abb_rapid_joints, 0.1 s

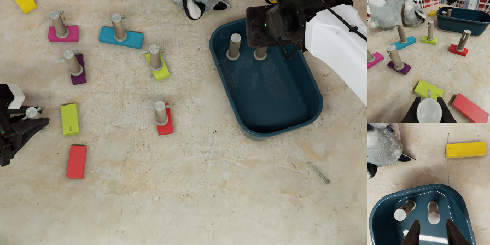R joints 21 116 93 -40 7 13, 472 -150 104, 46 4 -88, 9 -100 0, 33. L joints 21 87 32 -8 62 60, 304 261 82, 51 -75 -42, -82 -57 1, 20. Camera -2 0 853, 36 0 -93, 0 -100 0
T_ROB_R: MoveAbsJ [20.7,115.8,92.7,-39.7,7.1,12.7], vmax, fine, tool0;
T_ROB_R: g_MoveTo 32.6;
T_ROB_L: MoveAbsJ [21.0,87.5,31.9,-7.6,62.0,59.6], vmax, fine, tool0;
T_ROB_L: g_MoveTo 19.8;

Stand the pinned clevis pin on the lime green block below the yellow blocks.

T_ROB_R: MoveAbsJ [20.3,116.7,89.1,-33.8,6.8,12.4], vmax, fine, tool0;
T_ROB_R: g_MoveTo 33.2;
T_ROB_L: MoveAbsJ [17.4,88.1,30.5,3.8,59.0,50.7], vmax, fine, tool0;
T_ROB_L: g_MoveTo 0.0;
